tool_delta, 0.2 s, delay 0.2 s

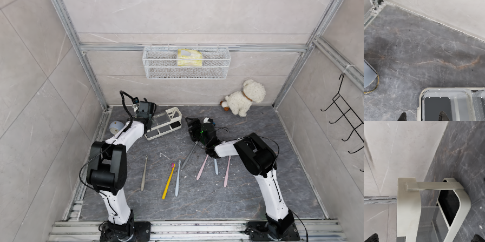R 48 793 636, -54 23 81, 22 97 -12, 85. L -205 724 618, -30 66 69, 90 -5 44, 25. Camera 885, 1 77 64, 100 -1 0

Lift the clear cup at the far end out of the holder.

R491491513511496513499 L500500500500500500499
